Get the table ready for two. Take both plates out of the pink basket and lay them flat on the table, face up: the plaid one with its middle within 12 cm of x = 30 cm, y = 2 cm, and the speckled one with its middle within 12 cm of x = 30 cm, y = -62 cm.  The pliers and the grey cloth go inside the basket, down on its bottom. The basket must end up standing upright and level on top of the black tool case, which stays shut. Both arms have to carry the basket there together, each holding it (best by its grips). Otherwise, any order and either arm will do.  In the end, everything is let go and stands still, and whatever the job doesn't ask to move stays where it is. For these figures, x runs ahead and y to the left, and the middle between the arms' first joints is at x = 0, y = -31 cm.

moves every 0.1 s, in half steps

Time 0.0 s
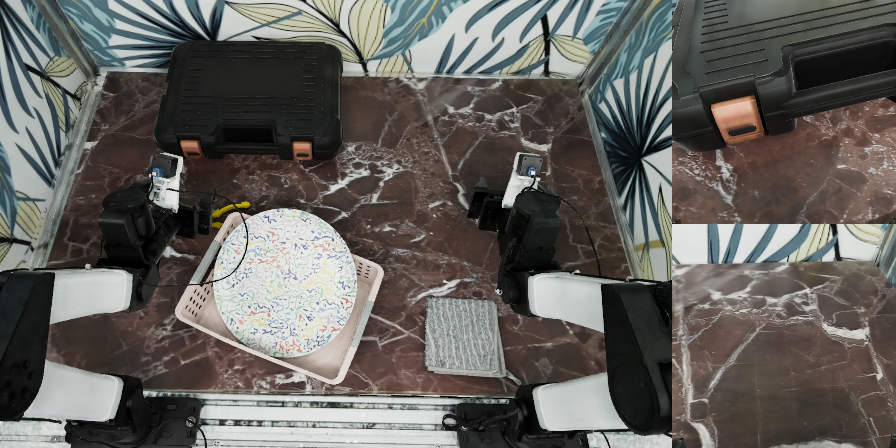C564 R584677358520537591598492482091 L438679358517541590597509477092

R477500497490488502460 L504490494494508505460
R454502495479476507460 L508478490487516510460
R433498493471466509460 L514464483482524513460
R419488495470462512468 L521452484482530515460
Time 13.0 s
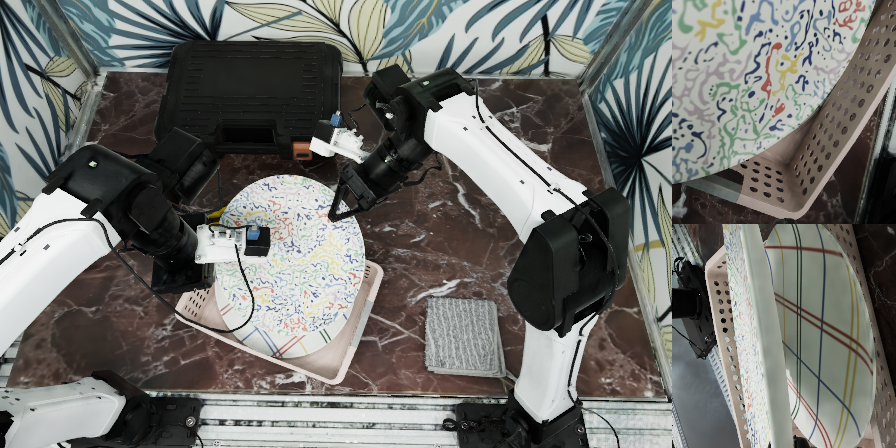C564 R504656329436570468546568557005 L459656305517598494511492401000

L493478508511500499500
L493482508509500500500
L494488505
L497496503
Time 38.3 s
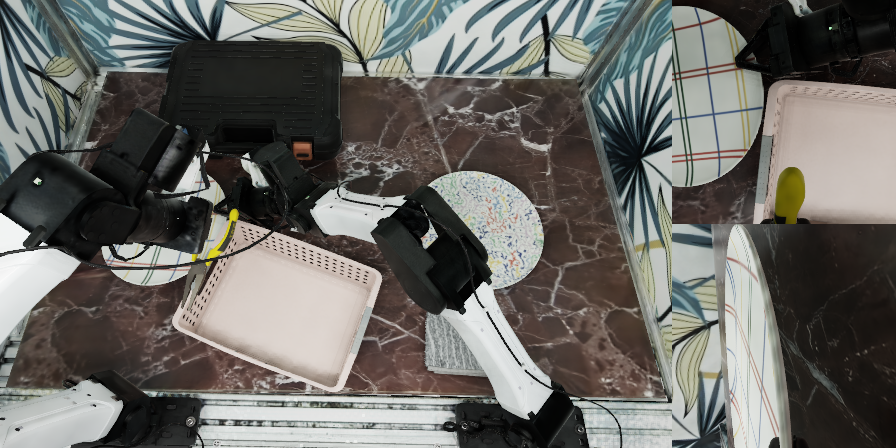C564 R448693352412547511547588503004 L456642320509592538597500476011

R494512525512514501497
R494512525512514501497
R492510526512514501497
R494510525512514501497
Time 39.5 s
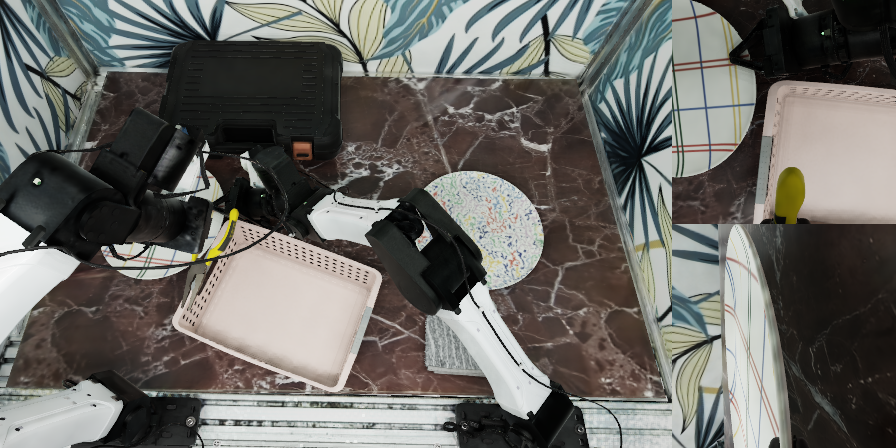C564 R446694355412544517545589505004 L456642320510592538597500476011

R506504504
R503504503
R503504501
R503504501
R503504501
R503504501
R502504499
hold
R502504499
R503504501
R503504501
R502504499
R502504499
R502504499
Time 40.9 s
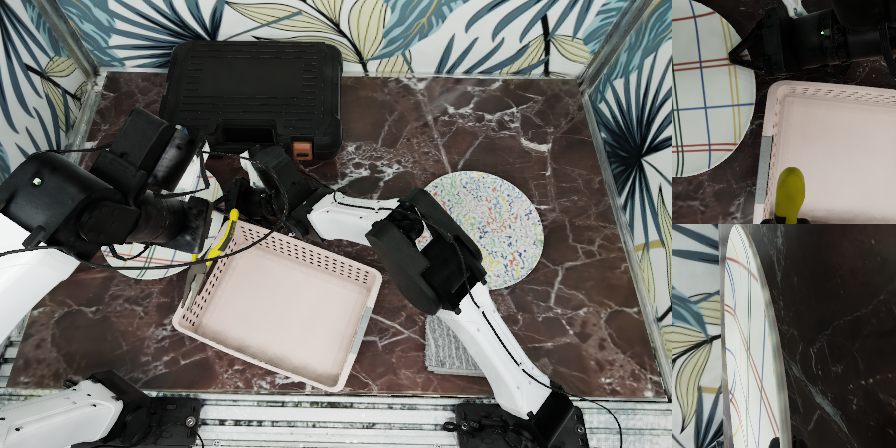C564 R446694355412544517546589505004 L456642320510592538597500476011

R502504499499500498517
R502504499499500498517
R499500498498498501513
R489480496501494511500
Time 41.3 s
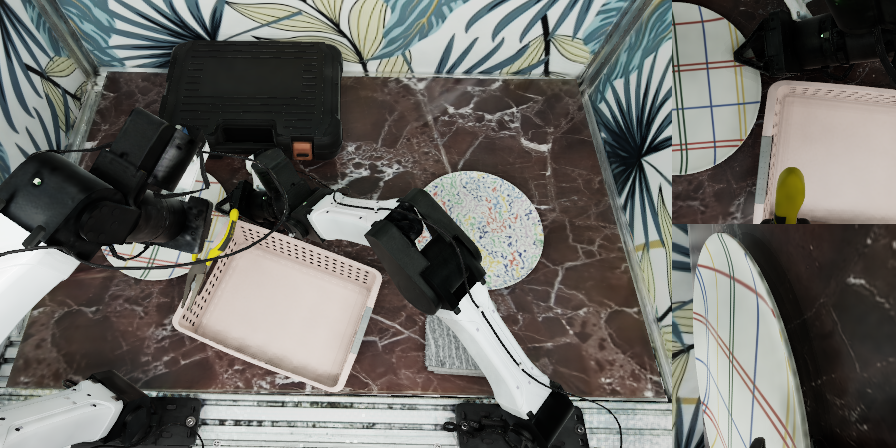C564 R449698355416551520552585502020 L456642320510592538597500476011

R485470496502492514500
R484472494502492514500
R501474497503494503500
R521480502504496489500
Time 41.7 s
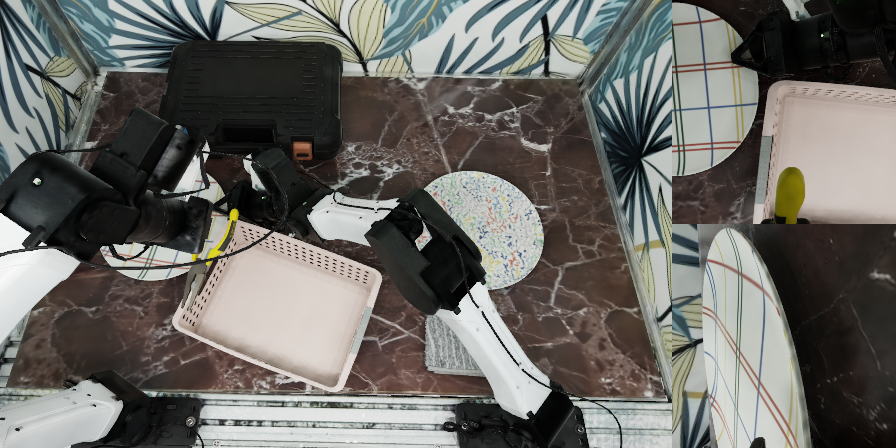C564 R448697355415549518550587504020 L456642320510592538597500476011

R542482505505498478500
R559474508507498473500
R572462504506502469500
R581458498505504467500
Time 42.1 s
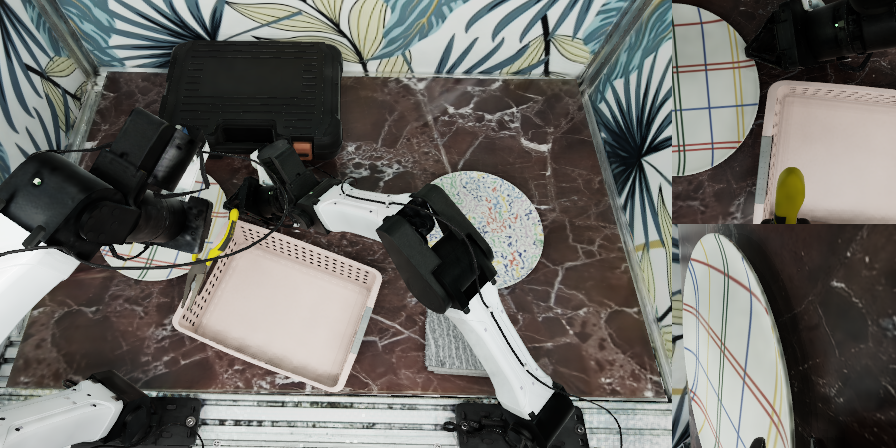C564 R455696356420557518559581507020 L456642320510592538597500476011

R586458485504504465500 L505528502496502502490
R585458474502504466500 L512554501490502502490
R588460462501506464500 L516580501486502504490
R587458456500508462500 L521596502482502504490
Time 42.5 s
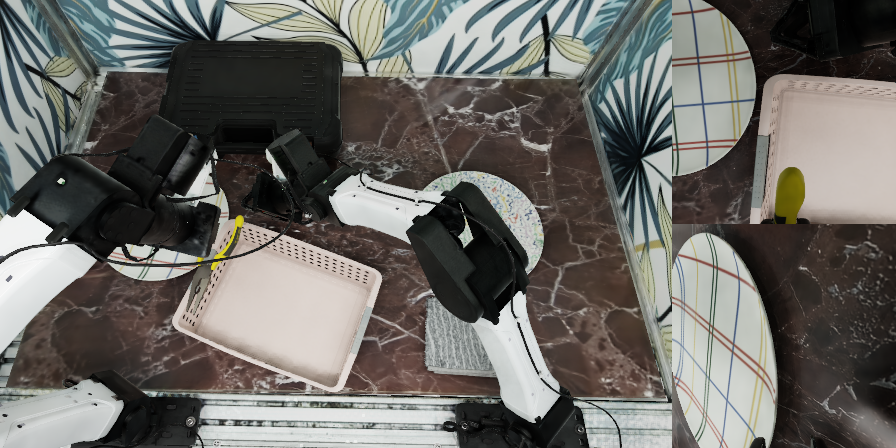C564 R465689353429567520569572507020 L457649320508594533597501474011

R589458450500508462500 L521596503484502503490
R589458448500508462500 L524590504486500502490
R591464445500508462500 L521590503489500501490
R590468441498508461500 L521590502489500501490
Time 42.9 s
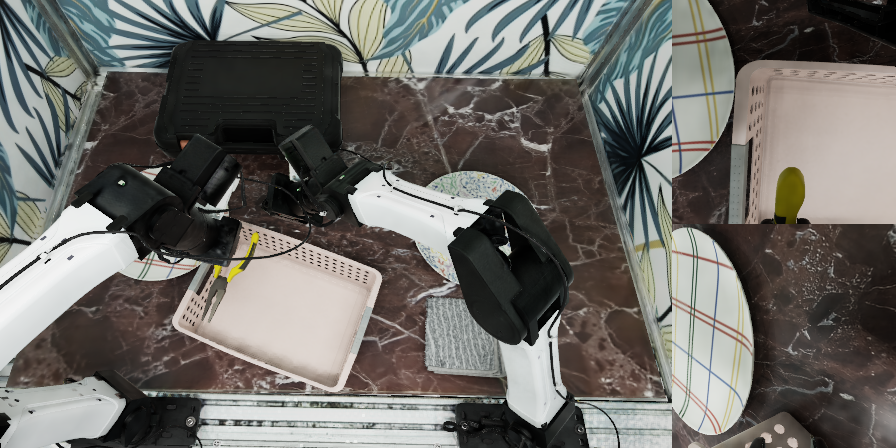C564 R476682347439576523579561505020 L460662320506597525596501473011

R589472435498508461500 L513592500491498500490
R587472431498508461500 L512592501493498499490
R590474428499508463500 L509592500
R593474429500506462500 L507590501497498499490
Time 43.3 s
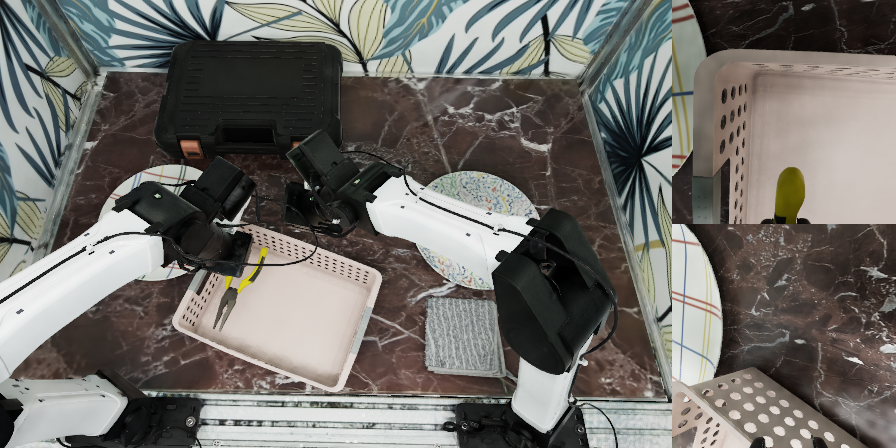C564 R485677341449583525586552503020 L462674320505598521596501472011

R595478430500506462500 L505586502
R595480430500508462500 L505582502
R597484429499508463500 L503576501
R598488426499508463500 L502572499
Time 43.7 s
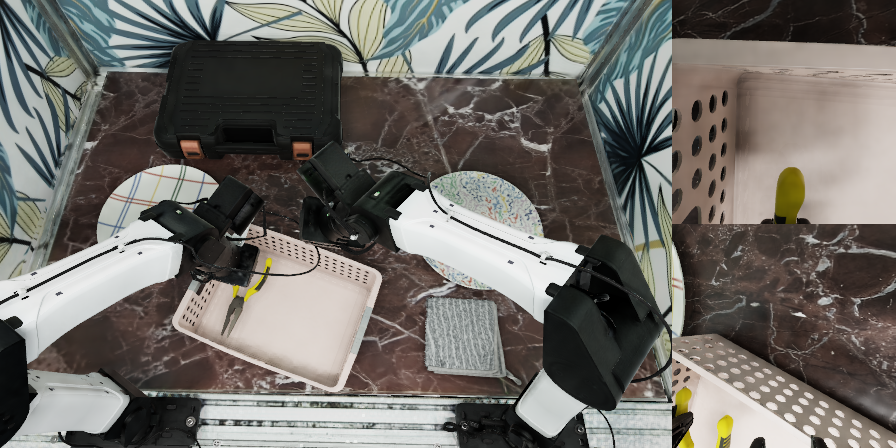C564 R497673331462588528592539502020 L462688321505598520596501473011

R598492426499508465500 L502564499
R599496424499508465500 L499556498
R599498424499510465500 L498538496
R600500426499510465500 L498524495
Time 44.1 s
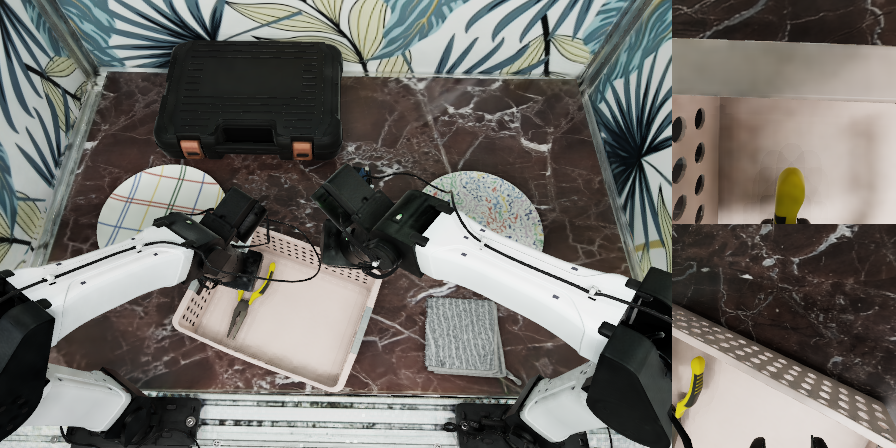C564 R508671321473592529596527501020 L463694321506597521596500473011

R601504427499510465500 L496516491
R601508427499510465500 L492516488
R601512427502510466500 L491518484
R602514429502510466500 L491514484
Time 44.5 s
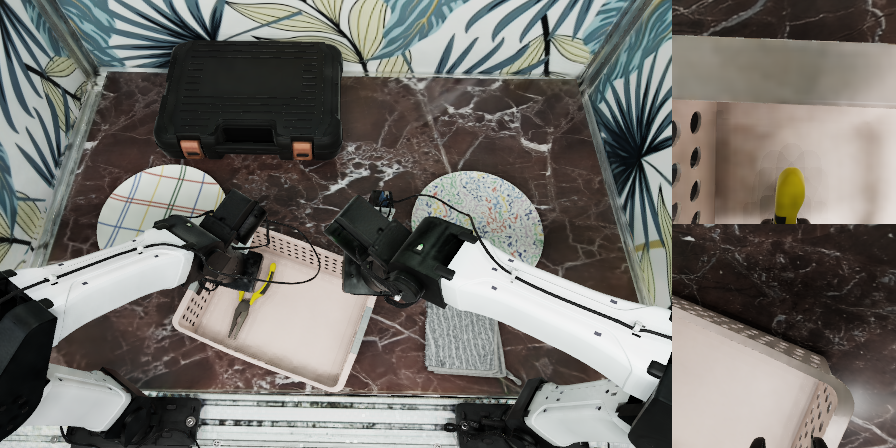C564 R517671313483594529598518500020 L463695321506597522596500473011

R603518431502510466500 L494508492
R603520433502512466500 L498504496
R603524433502512466500
R604526435504510465500
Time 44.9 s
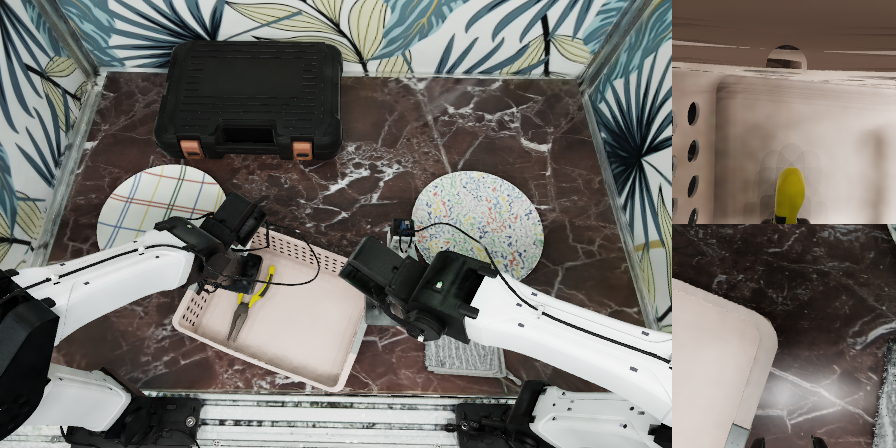C564 R528675302494595531600507498020 L462696320505598521596500473011

R599526442505510467500
R591524449504510470500
R583520460505510473500
R567512474505508478500
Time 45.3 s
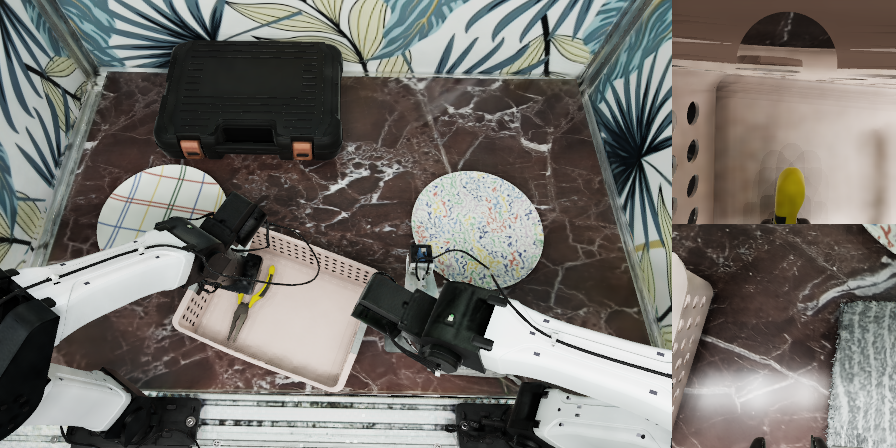C564 R536679294503595531600498497020 L462696320505598521596500473011

R563508478505508478500
R557506480504506480500
R559508480503506479500
R559508480504506480500
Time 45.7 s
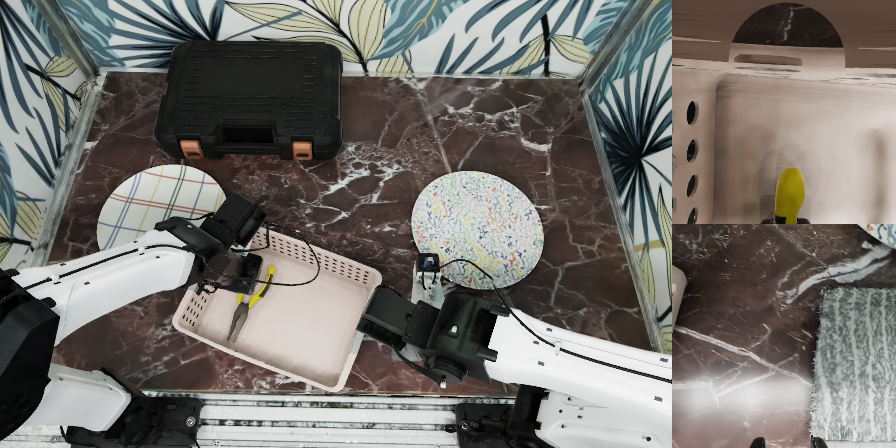C564 R539680292506595531600495495020 L462696320505598521596500473011

R555506481504504480500
R555506481504504480500
R554504484504504480500
R554504484504504480500
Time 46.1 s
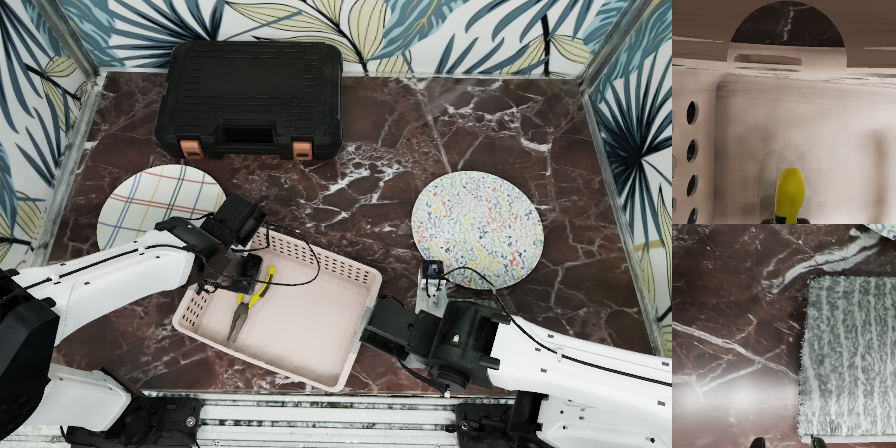C564 R541682290508595531600493495020 L462696320505598521596500473011

R551502487504504480500
R547500492505504482500
R544498495503504483500
R544498495503502483500
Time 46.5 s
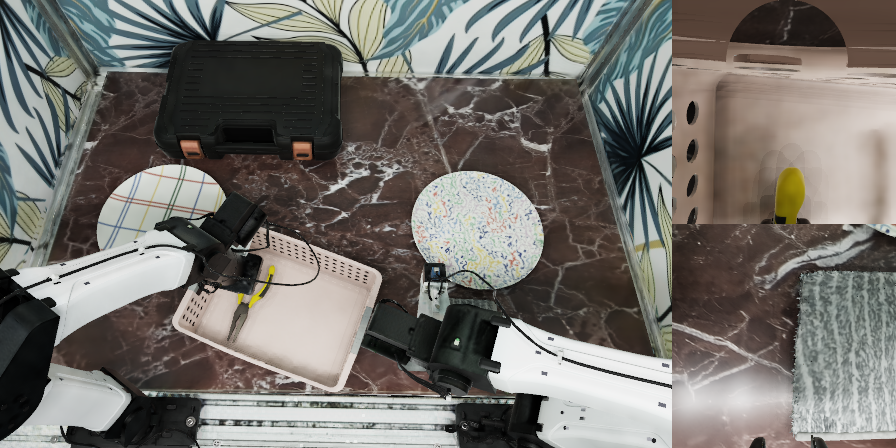C564 R542682289509595531600492494020 L462696320505598521596500473011

R543498493503502483500
R544498495503502483500
R538498496502502486500
R527498496502502490500
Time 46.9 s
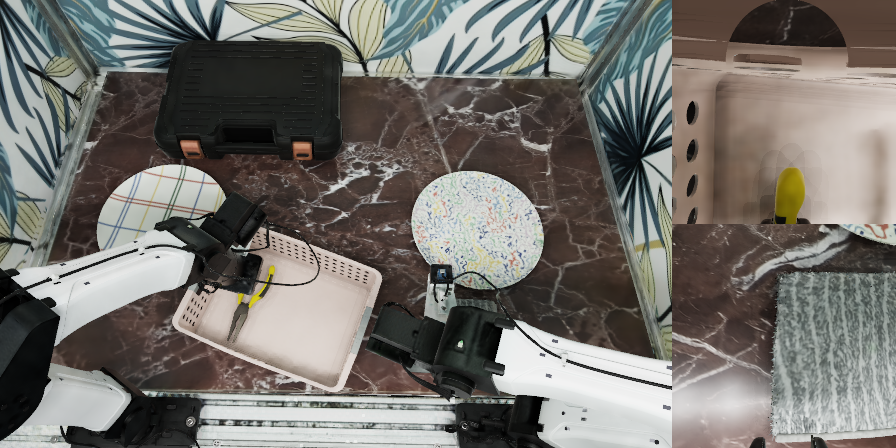C564 R546682289514594532599488494020 L462696320505598521596500473011

R516498497501500493500
R508500498
hold
hold
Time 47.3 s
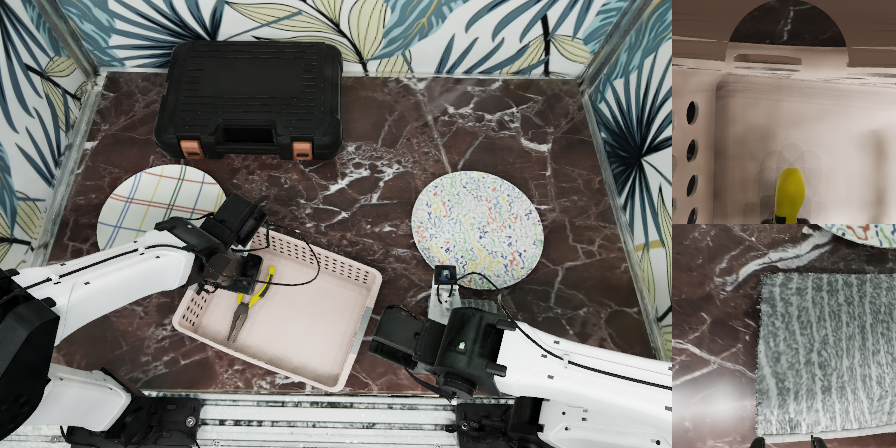C564 R547682289516593533599485493020 L462696320505598521596500473011

hold
hold
R498524514500500500530
R495548528500500500530
R493544527501500502517
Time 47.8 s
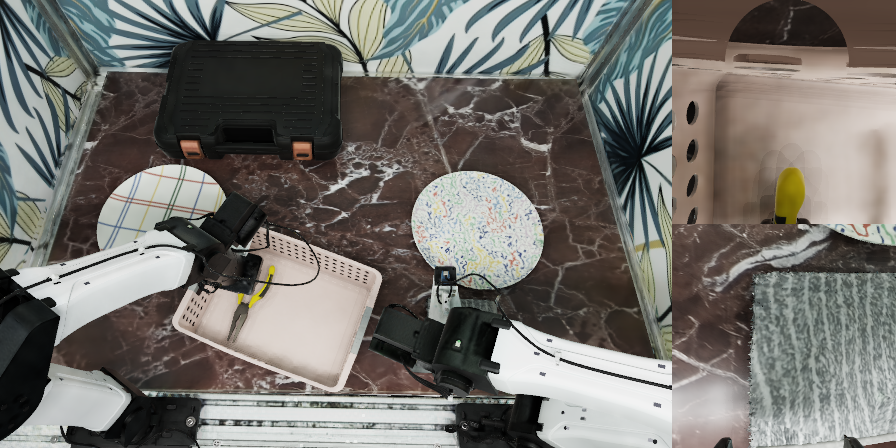C564 R549686290519593532598483492049 L462696320505598521596500473011

R486544533
R478538534504496509500
R482536532502496505500
R482534528502496505500
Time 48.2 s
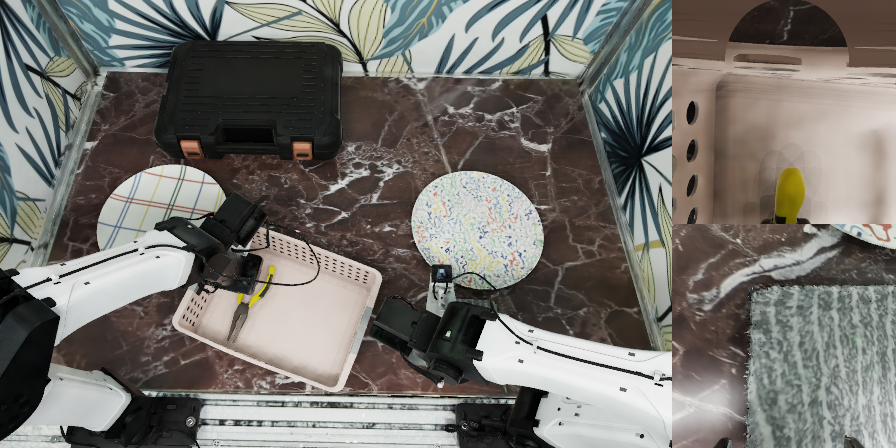C564 R549692293519593532598483492050 L462696320505598521596500473011

R480530524503496507500
R484530523502498505500
R487526519501498506500
R486522517501498506500
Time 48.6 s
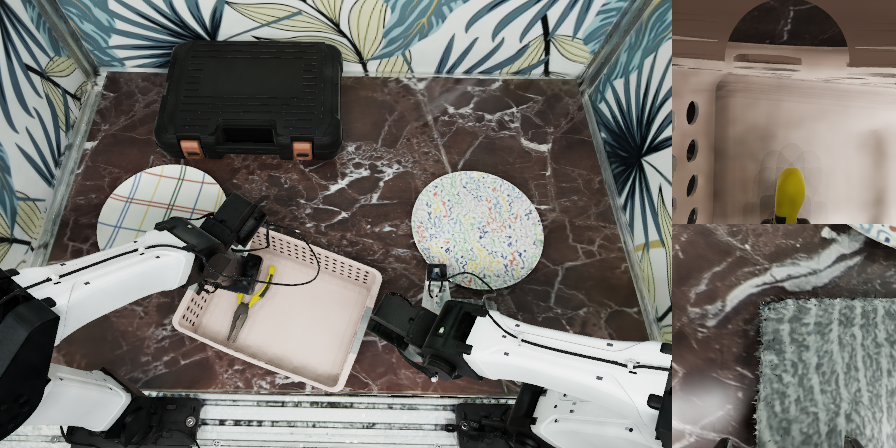C564 R548696295518593532598483492050 L462696320505598521596500473011

R486520513501498506500
R487522510
R488522508
R490520507
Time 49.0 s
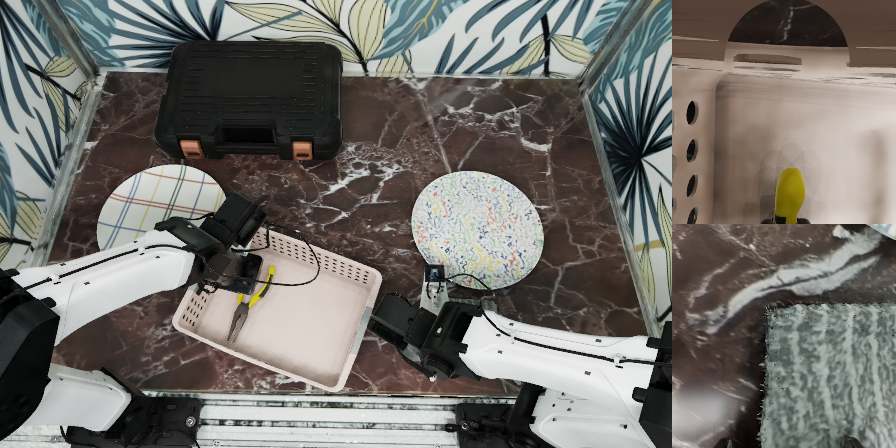C564 R548699295518593533598484493050 L462696320505598521596500473011

R490514507
R490512507
R490510507
R491510504
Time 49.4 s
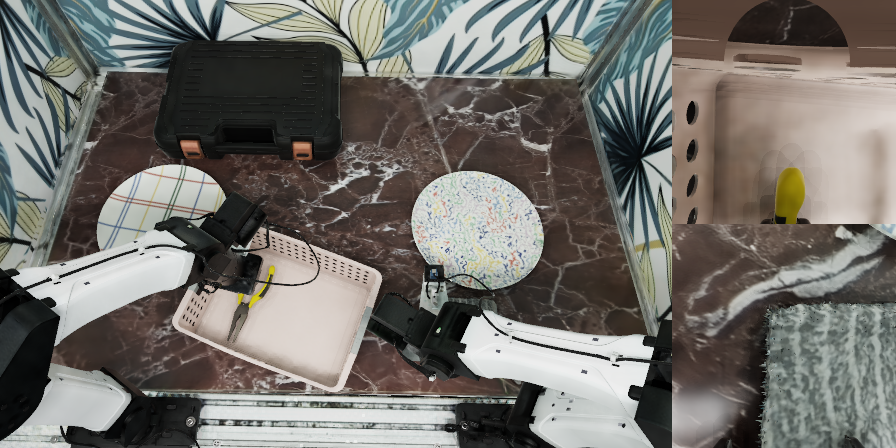C564 R548699296518593533598484493050 L462696320505598521596500473011

R493508503
R494508501
R494508501
R494508501
R494508501
R494508501
R494508501
R493508499
R493508499
R493508499
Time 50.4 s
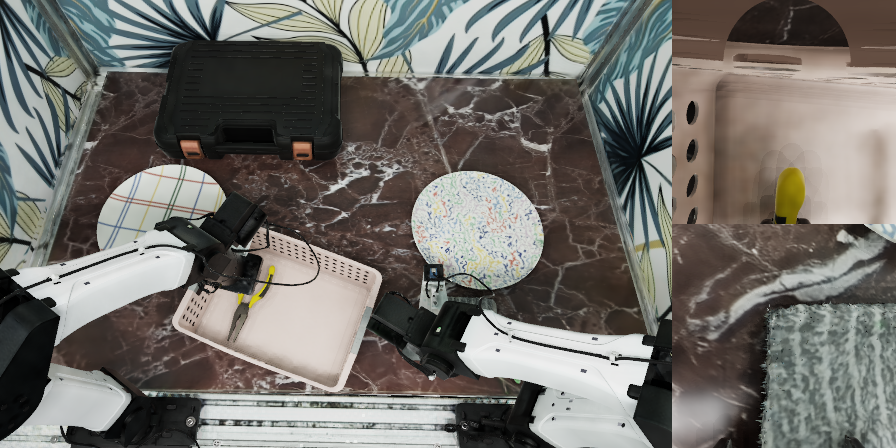C564 R548699296518593533598484494050 L462696320505598521596500473011

R493508499499500503460
R493508499499500503460
R489510496496500506467
R498518486490500502487
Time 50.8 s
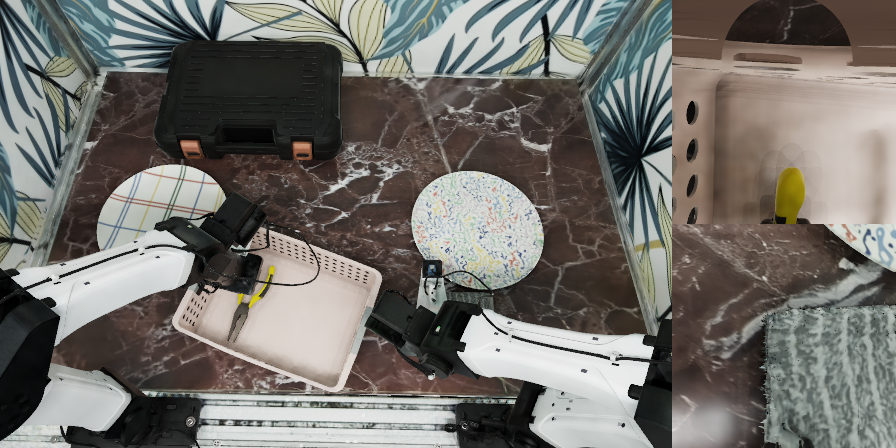C564 R547698298517591538599485493009 L462696320505598521596500473011

R500516485490500502492
R500514485490500502493
R499514483490500502492
R499486483490500502492
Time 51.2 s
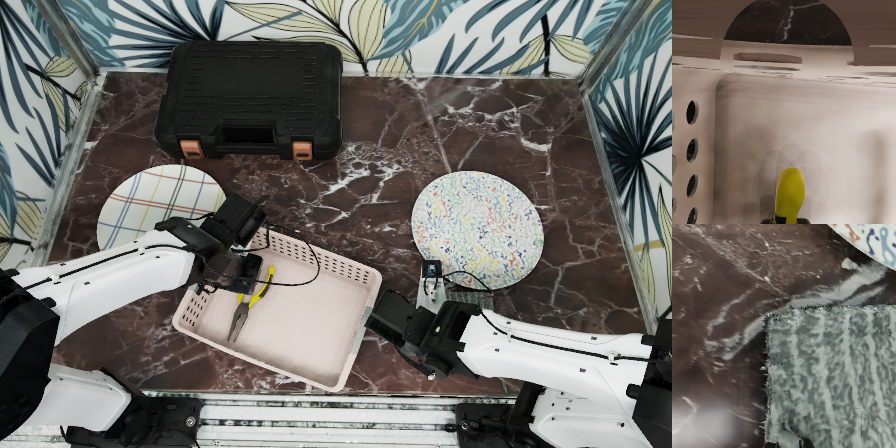C564 R547699298517591538599485493009 L462696320505598521596500473011

R499458483490500502492
R497432484489502505492
R491412489493504508492
R488404492498506510492
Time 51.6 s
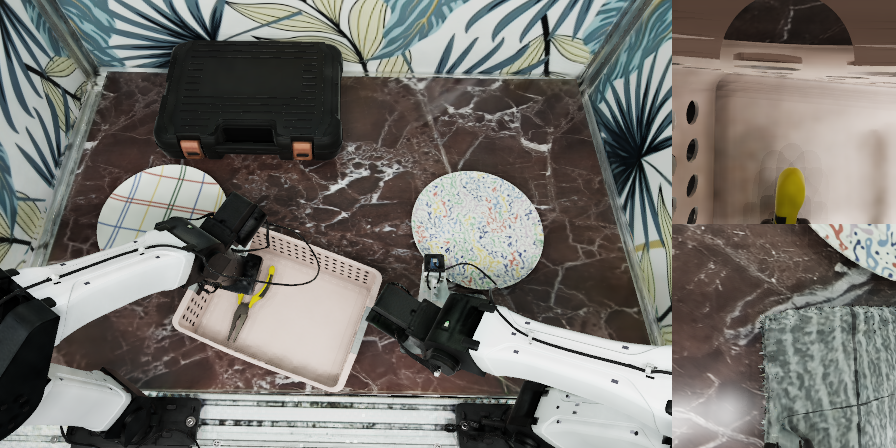C564 R546692298514592535599488493009 L462696320505598521596500473011

R491406491498508510492
R493406490498510510492
R489406490499510512492
R486404489501510513492
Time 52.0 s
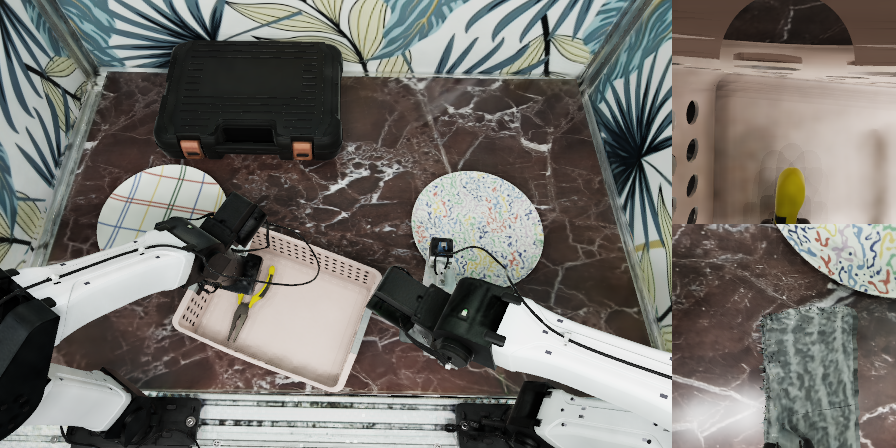C564 R542677299509593537599495488009 L462696320505598521596500473011

R486406489502510514492
R488404488502512514492
R489404490502512514492
R487402491503512516492
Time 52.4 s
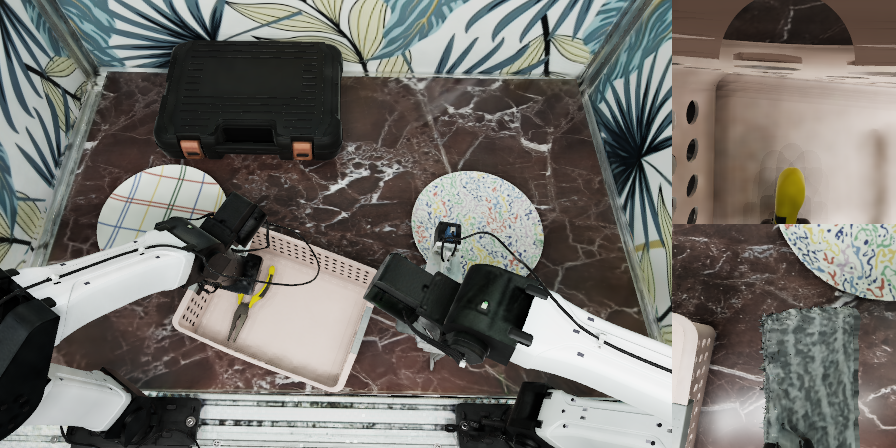C564 R539665299505592539599501484009 L462696320505598521596500473011

R489404490503512516492
R495432489501510511492
R502460490498506505492
R508484490
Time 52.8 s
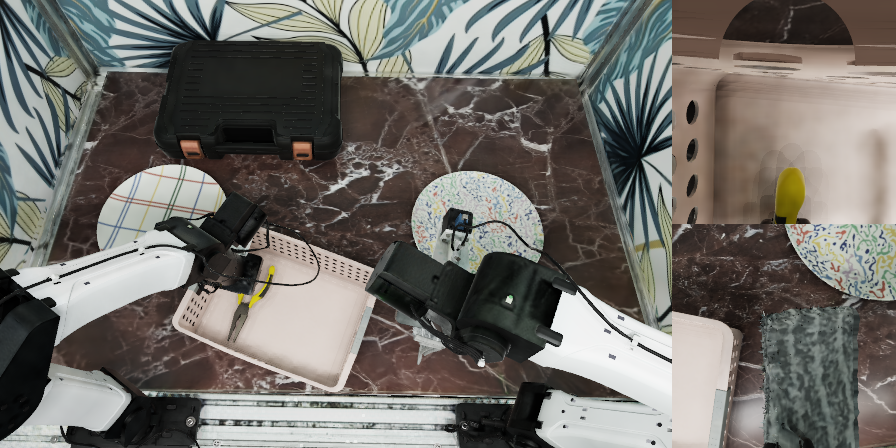C564 R537655299500591541598509480009 L462696320505598521596500473011

R505488491
R501488493
R499486494
R498486495
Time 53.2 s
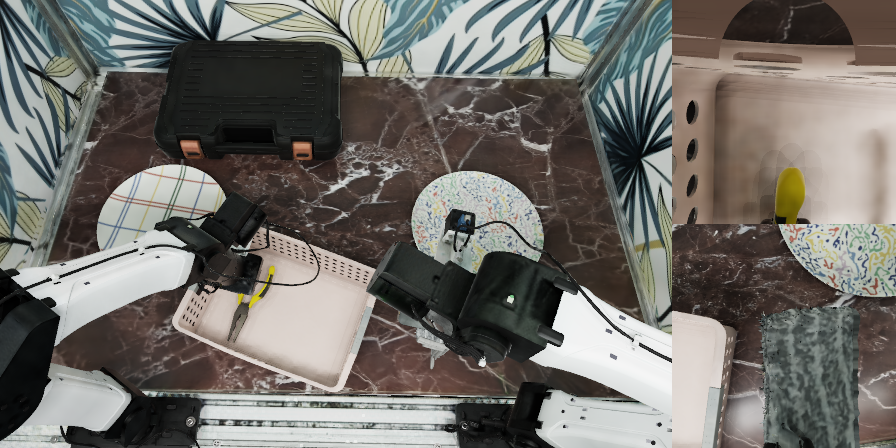C564 R538654298502592540598507479009 L462696320505598521596500473011

R497490497
R498496496
hold
hold
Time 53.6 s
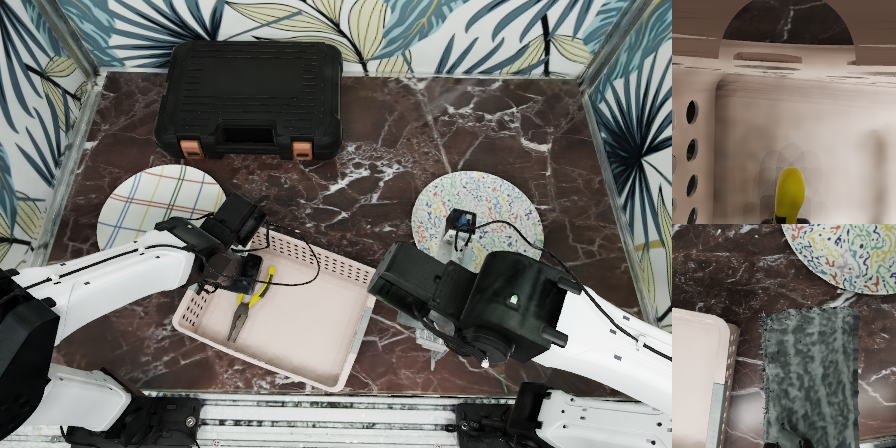C564 R538653298501592539597508479009 L462696320505598521596500473011

hold
hold
hold
hold
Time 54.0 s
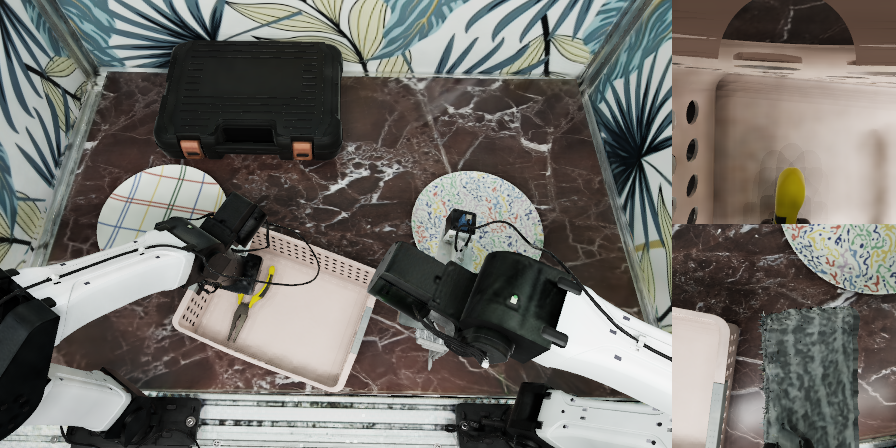C564 R538653298501592539597508479009 L462696320505598521596500473011

hold
hold
hold
hold
hold
